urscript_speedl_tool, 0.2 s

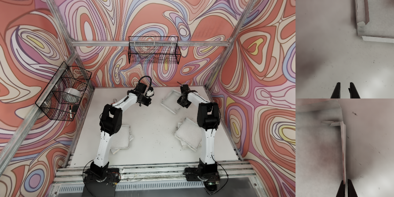R 314 852 644, 10 94 34, 76 14 -63, 5. L 20 790 620, 46 81 36, 76 -16 -62, 14. Camera 871, 1 77 64, 100 -1 0

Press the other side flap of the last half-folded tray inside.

speedl(in_tool([-0.071, -0.010, -0.035, 0.00, 0.00, 0.00]), a=5) # right
rq_move(255) # right
speedl(in_tool([0.000, 0.000, 0.000, 0.00, 0.00, 0.00]), a=5) # left
rq_move(254) # left
